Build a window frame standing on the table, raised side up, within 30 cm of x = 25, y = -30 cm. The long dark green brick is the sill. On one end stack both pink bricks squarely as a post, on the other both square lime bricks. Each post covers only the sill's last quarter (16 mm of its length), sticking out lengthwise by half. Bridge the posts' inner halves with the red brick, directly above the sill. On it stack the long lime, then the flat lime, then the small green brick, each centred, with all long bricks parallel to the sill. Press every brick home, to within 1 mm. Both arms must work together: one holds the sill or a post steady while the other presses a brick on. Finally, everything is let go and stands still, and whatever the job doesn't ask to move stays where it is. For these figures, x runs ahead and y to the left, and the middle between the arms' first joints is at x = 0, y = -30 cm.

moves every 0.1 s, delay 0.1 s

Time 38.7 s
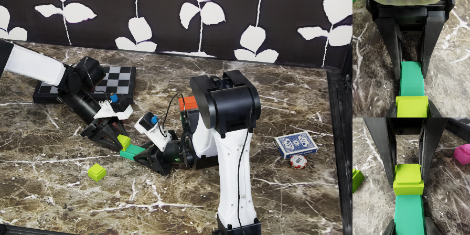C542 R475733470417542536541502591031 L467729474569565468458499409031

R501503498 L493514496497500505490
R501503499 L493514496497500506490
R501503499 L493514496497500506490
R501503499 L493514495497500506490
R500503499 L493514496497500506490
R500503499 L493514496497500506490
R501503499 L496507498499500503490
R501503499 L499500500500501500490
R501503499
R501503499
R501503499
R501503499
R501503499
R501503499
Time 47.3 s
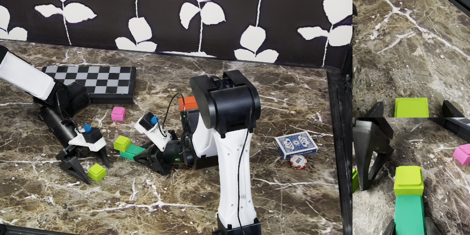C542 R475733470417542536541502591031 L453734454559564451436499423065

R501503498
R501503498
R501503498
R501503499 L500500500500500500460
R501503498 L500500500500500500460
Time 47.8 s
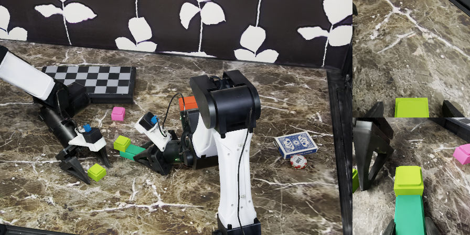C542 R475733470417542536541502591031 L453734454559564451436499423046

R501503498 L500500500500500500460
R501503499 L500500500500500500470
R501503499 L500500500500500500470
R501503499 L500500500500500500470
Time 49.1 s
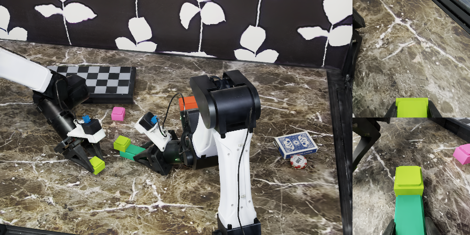C542 R475733470417542536541502591031 L454723456560564452437500422031

R501503499 L512468531500489500490
R501503499 L512479532499488501490
R501503499 L514487537499487501490
R501503498 L515493539499486500490
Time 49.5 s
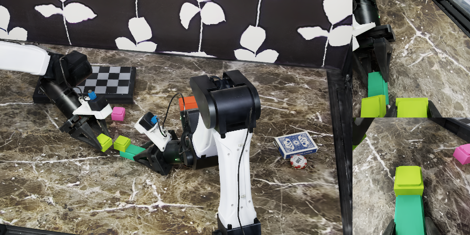C542 R475733470417542536541502591031 L458715464564564458444501417031

R501503498 L516496539500487500490
R501503498 L512496531502490499490
R501503499 L513498524503492499490
R501503499 L513502518504494499490
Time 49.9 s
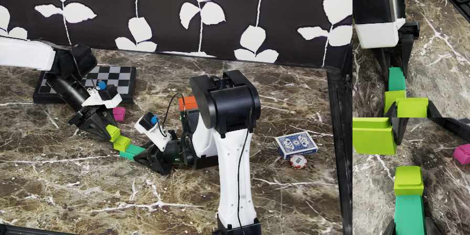C542 R475733470417542536541502591031 L462716471567564462453498412031

R501503498 L514504516504495499490
R501503498 L513505514504496499490
R501503498 L511506511504497499490
R501503499 L509506509504498500490
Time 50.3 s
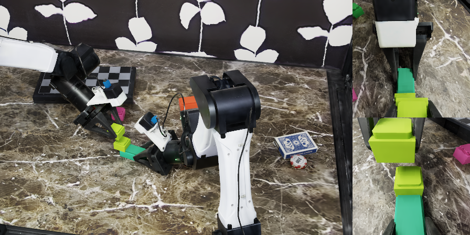C542 R475733470417542536541502591031 L465717473569563465456499410031

R501503498 L507507507504499500490
R501503499 L506509505503499501490
R501503499 L504508505503499501490
R501503498 L503507506503499501490
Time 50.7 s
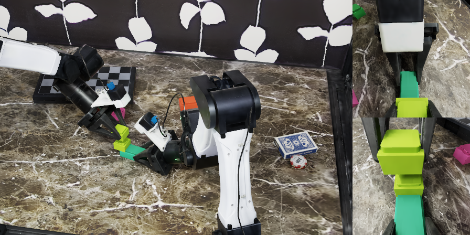C542 R475733470417542536541502591031 L467719473570563465456499410031

R501503498 L501507506503499501490
R501503498 L501505506503499501490
R501503499 L500504506503499501490
R501503498 L500503506504499501490
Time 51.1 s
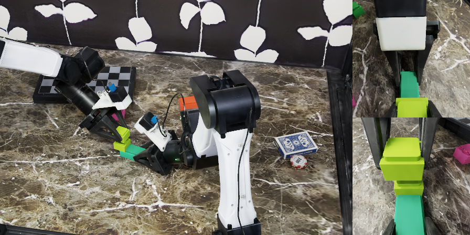C542 R475733470417542536541502591031 L468720473570563465456499410031

R501503499 L500503506504499501490
R501503498 L500503506503499501490
R501503499 L500502505503499501490
R501503499 L500501504
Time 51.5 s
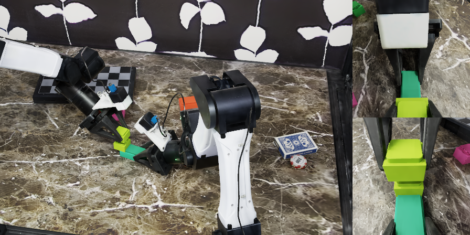C542 R475733470417542536541502591031 L468720474570564467457500410031

R501503499 L500501503
R501503498
R501503498
R501503498
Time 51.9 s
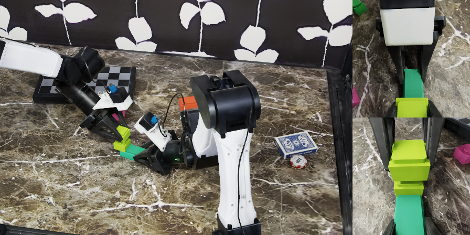C542 R475733470417542536541502591031 L468721475569565468457501410031

R501503499
R501503499
R501503499 L500501500
R501503498 L500503499
R501503498 L500505499499500500490
R501503498 L499507499498500501490
R501503499 L499507498
R501503499 L499507498498500502490
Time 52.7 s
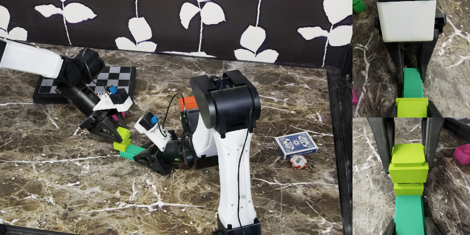C542 R475733470417542536541502591031 L467722474569565467457500410031

R501503498 L499504499
R501503499 L499503499
R501503499 L500502499
R501503499
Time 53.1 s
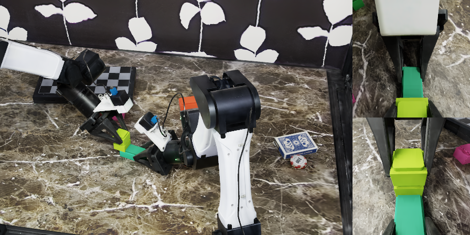C542 R475733470417542536541502591031 L467723474568565467457499410031

R501503499
R501503499
R501503498
R501503498
R501503499
R501503499
R501503499
R501503499
R501503499
R501503499 L498505499499500501490
R501503498 L497508498498500503490
R501503498 L495512497498500504490
R501503498 L493516496497500505490
R501503499 L493517496497499505490
R501503499 L492518496497499506490
R501503499 L492515496498499506490
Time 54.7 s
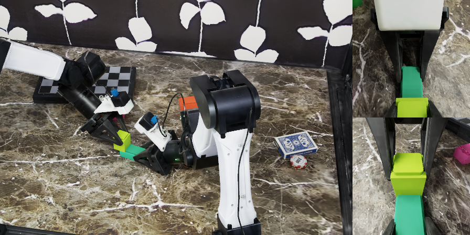C542 R475733470417542536541502591031 L467724474568565466457498410031

R501503498 L492515496498499506490
R501503499 L492515496498499506490
R501503499 L492515496498499506490
R501503499 L492515496498499506490
R501503499 L492515496498500505490
R501503498 L496506497499500502490
R501503499 L500499499500500499490
R501503499
R501503499
R501503498
R501503499
R501503498
R501503499
R501503498
R501503498
R501503498
R501503498
R501503499
R501503498
R501503498
R500503498499500499514 L499500500501500500540
R501503498499500499513 L499500500501500500540
R501503499499500499512 L500499500501500500539
L504490502502501496508
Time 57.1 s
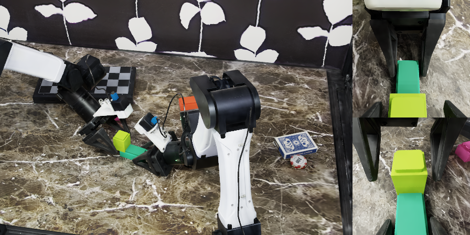C542 R475733470417543535541503591042 L465728473565568466458494409073

L507485504502501494500
L507485503502501494500
L507486503502501495500
L506486504502501495500
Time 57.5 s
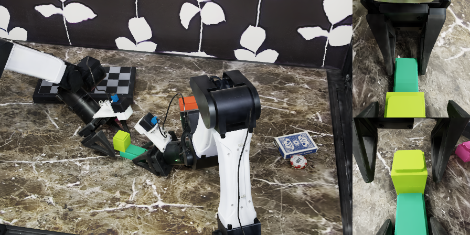C542 R475733470417543535541503591042 L465728473565567465458494409076

R504496499501500499520 L505486504501501493500
R508491497501500499520 L504488503500500492500
R515479495501498498511 L501491502499500491500
R522467494501496498500 L500493501498500490500
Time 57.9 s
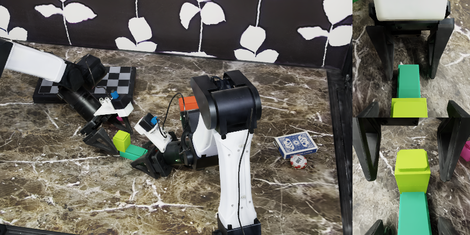C542 R477733468418546534541505591062 L468725474569563465457497410076

R528460498502488497506 L497496501497500489500
R528455503506480497506 L495498500496500489500
R514456507510479501500 L496500500497500492500
R506464512510475502500 L496501499497500492500
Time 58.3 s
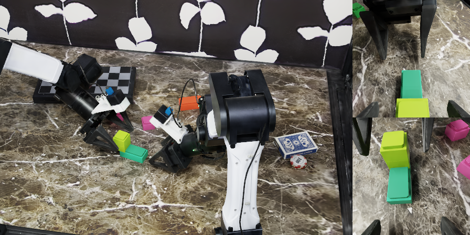C542 R490728471422557527539509592067 L468723474575555463457498410076

R501472519509471502500 L496503499496500491500
R499474524510475504500 L495505498496500493500
R496475530511477505500 L495507499496500493500
R490475529510478505500 L496508499496500493500
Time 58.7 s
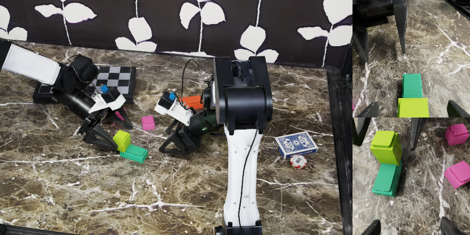C542 R493728476422562509519511598067 L468722475579548462457500410076

R486474542511477505500 L495511498495500493500
R486475544512479505500 L495513499495500493500
R485477536511480504500 L495514498495500494500
R486479528510483503500 L495513498495500495500
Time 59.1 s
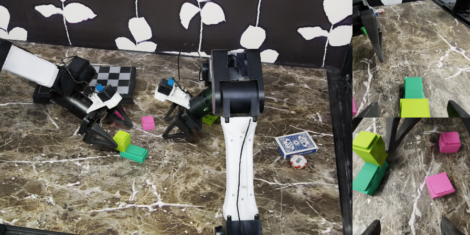C542 R492727490423563495501509600067 L468722475583540461457501410076

R488480524509485504500 L495512498495500496500
R489480521509488504500 L495512498496500497500
R490481516509491505500 L494513498496500499500
R490481514509493505500 L494514497496499499500
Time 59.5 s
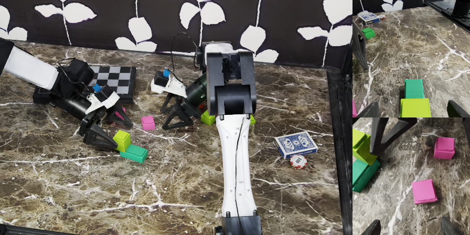C542 R491726495426566486491510599067 L468721475584536460457502410076

R489481515510493506500 L494515497495499498500
R488482520511494506500 L494515498495499498500
R488483520511494506500 L495512499495499498500
R489484519510494506500 L497508500496500498500
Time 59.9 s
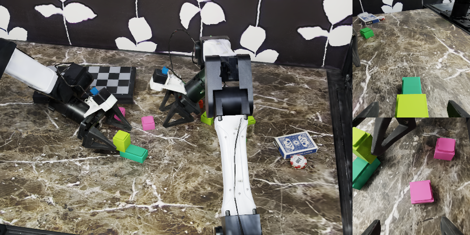C542 R491726497427566482486511598067 L467723474585533459457501410076

R489483519510495506500 L497507499497500498500
R489483515510496507500 L497508499496499497500
R489483511510497507500 L496509500496499496500
R489482511510498508500 L497508500496499497500
